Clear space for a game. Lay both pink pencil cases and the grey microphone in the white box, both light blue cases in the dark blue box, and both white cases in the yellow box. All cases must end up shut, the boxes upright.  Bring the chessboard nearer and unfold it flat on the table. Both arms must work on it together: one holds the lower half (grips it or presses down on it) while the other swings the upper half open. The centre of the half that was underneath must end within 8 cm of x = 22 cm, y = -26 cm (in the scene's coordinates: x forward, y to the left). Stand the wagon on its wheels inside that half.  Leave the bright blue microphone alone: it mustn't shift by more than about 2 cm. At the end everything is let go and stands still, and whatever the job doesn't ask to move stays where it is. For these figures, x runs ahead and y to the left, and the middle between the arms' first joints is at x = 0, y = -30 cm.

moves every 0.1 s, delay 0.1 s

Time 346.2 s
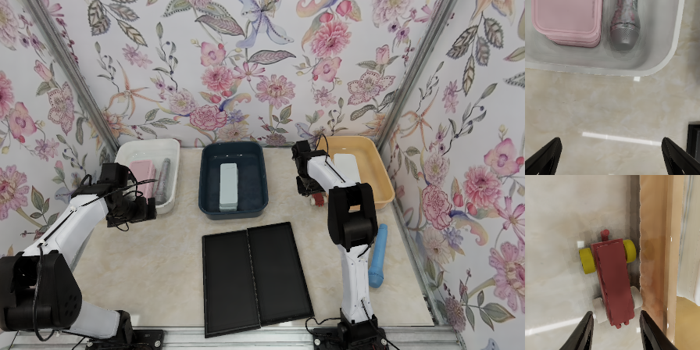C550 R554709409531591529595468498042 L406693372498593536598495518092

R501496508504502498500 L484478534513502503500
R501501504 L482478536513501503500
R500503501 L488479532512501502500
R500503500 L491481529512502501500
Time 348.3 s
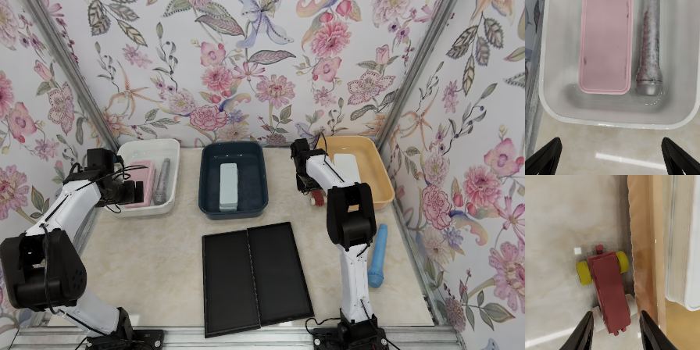C550 R554709411534589531594466495042 L395689386491588547599502516092

L501498501
hold
hold
hold
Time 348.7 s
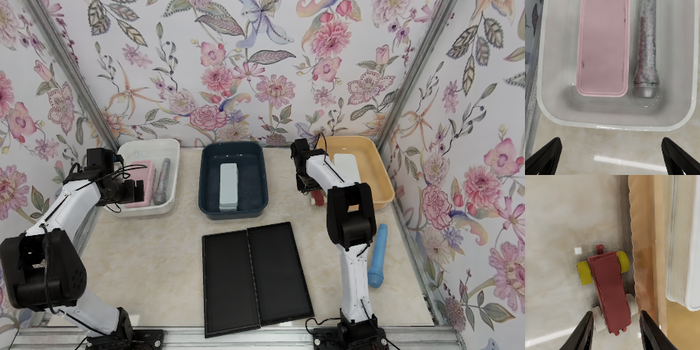C550 R554709411533589531594466495042 L395689386492588547599501516092

hold
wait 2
R502506501
R505512502
R505516502
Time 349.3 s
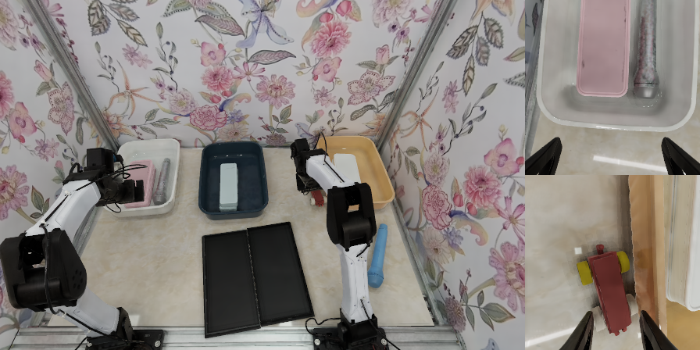C550 R554708412533589532594467495042 L395689386492588547599500516092

R504522500
R504525498
R504526497
R504525498
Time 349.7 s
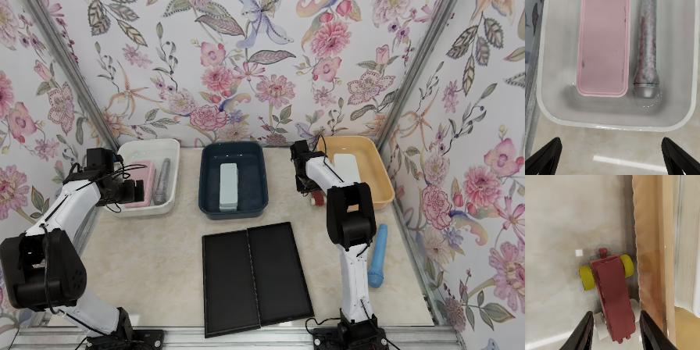C550 R554711412533588533594467495042 L395689386492588547599500516092

R504524498
R504522498
R504522497
R504522496
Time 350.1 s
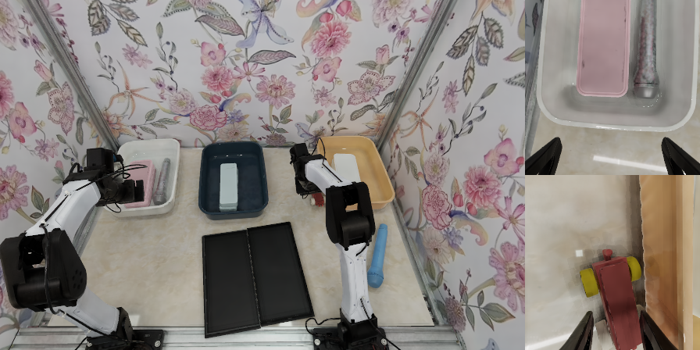C550 R554714413533588534594467495042 L395689386492588547599500516092

R504522496
R505520496
R504517496
R505515496
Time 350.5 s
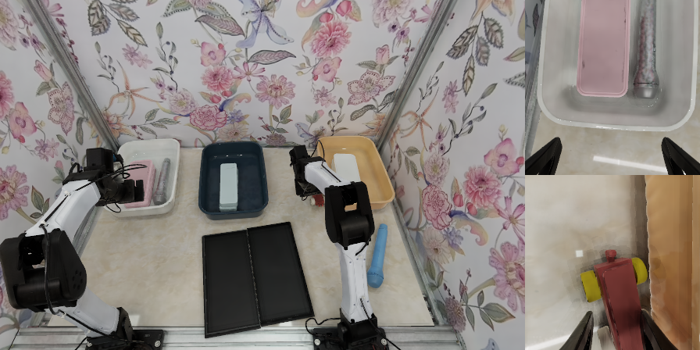C550 R554716413533588534594467495042 L395688386492588548599500516092

R505514495
R505514495
R505514495
R504514494
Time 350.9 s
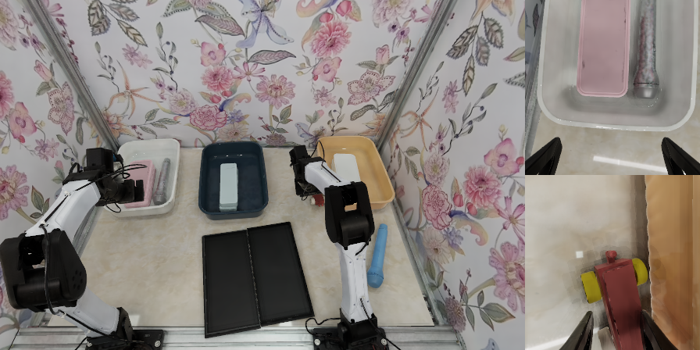C550 R554717413533588535594467495043 L395688386492588548599500516092

R503513493497500500500
R503513492496500500500
R502512491495500501500
R502512490495500501500
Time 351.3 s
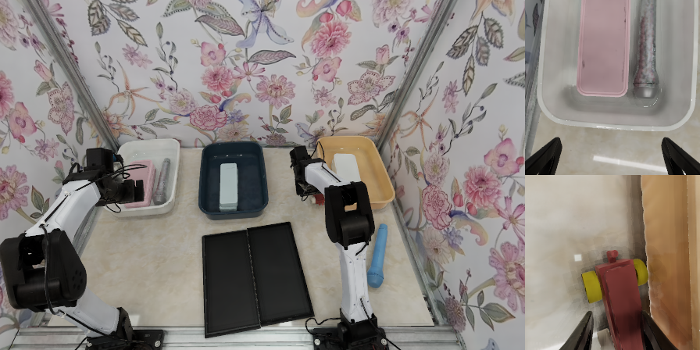C550 R555717414534587537594466494043 L395688386492588547599500516092

R502512490495500501500
R502500490495500501500
R501488489494500501500
R501476490494500501500
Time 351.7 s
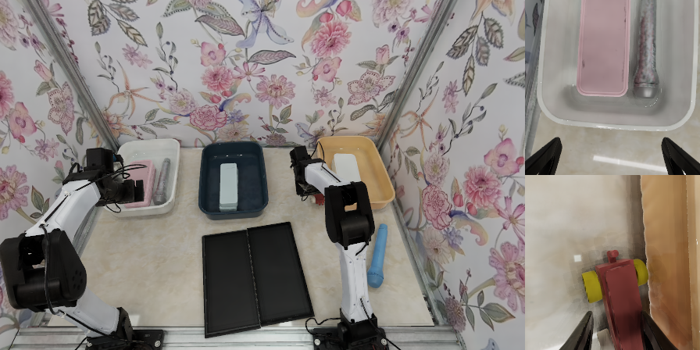C550 R555717414534587536594466494043 L395688386492588547599500516092

R501465491495500502500
R498467495
R494472498
R495477499
